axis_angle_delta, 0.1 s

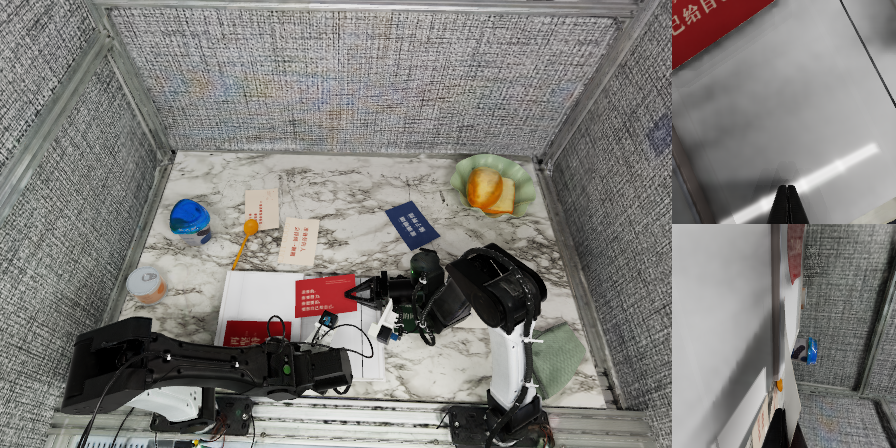R 258 5 64, -2 99 -16, -1 16 99, 1. L 113 70 44, 44 -20 -87, -41 -91 1, 0. Camera -132 24 933, 56 2 -83, 4 -100 0

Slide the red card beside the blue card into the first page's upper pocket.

right position: 0.0 1.0 -0.3; rotation: -0.36 0.89 -0.28 1.6; gripper: 0.0
left position: -0.4 0.8 -0.9; rotation: 0.83 0.50 -0.24 2.3
